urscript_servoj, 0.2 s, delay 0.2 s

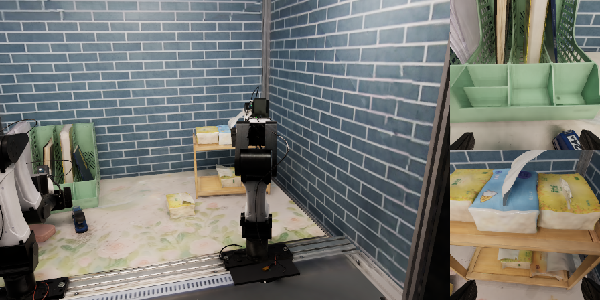R joints -20 57 48 -15 -18 -7, 339 -376 265, 92 -2 -39, -2 -100 0, 92. L joints -1 87 13 62 -5 -2, 367 314 105, 97 7 -22, 8 -100 1, 93. Camera -765 -41 581, 93 -21 -30, -23 -97 -1
servoj([-0.3536, 0.9888, 0.8426, -0.2636, -0.3163, -0.1289]) # right
rq_move(3) # right
servoj([-0.0240, 1.5239, 0.2232, 1.0829, -0.0860, -0.0274]) # left
rq_move(0) # left

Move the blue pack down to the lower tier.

servoj([-0.1499, 0.9726, 0.7987, -0.1746, -0.0561, -0.0240]) # right
rq_move(0) # right
